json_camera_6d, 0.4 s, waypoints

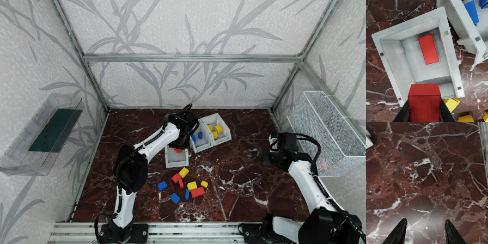R 408 175 850, 8 19 98, 99 13 -10, 51. L -29 122 903, -10 43 90, 98 20 1, 31. Camera 904, 0 -63 -78
{"right": {"position": [0.408, 0.175, 0.850], "rotation": [0.149, -0.973, 0.174, 0.986, 0.133, -0.102], "gripper": 0.051}, "left": {"position": [-0.029, 0.122, 0.903], "rotation": [0.180, -0.880, 0.439, 0.979, 0.204, 0.007], "gripper": 0.031}}

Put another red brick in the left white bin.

{"right": {"position": [0.408, 0.175, 0.850], "rotation": [0.149, -0.974, 0.173, 0.986, 0.133, -0.102], "gripper": 0.050}, "left": {"position": [-0.049, 0.110, 0.930], "rotation": [-0.102, -0.906, 0.410, 0.974, -0.007, 0.228], "gripper": 0.000}}
